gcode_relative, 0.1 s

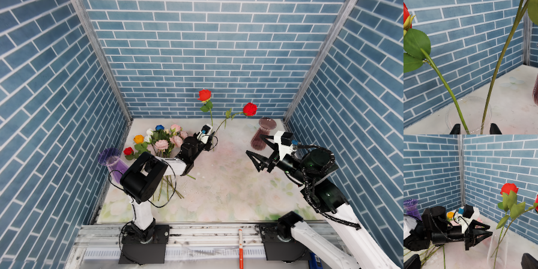R 213 -137 400, 67 74 1, 74 -67 1, 92. L 430 11 225, 83 -56 0, -56 -82 -16, 26. Camera -145 73 876, 65 -2 -76, -1 -100 1

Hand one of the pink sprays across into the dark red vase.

T1 G91 G1 X0.0 Y0.0 Z0.0 A0.0 B0.0 C0.0 S92.4
T2 G91 G1 X-8.5 Y10.6 Z-4.3 A0.8 B3.1 C1.1 S26.1
